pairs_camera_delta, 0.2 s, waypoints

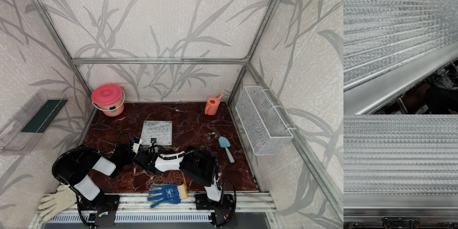R -103 227 892, 1 -21 98, 100 1 0, 24. L -156 242 905, 71 -11 69, 70 8 -71, 12. Camera 886, 0 -64 -77

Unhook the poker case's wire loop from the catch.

R: position x=+2 y=-1 z=-4 rotation rx=+3.5 ry=+1.2 rz=-0.3 grip=-3 | L: position x=+0 y=-3 z=+0 rotation rx=+0.5 ry=+0.0 rz=+0.5 grip=-12
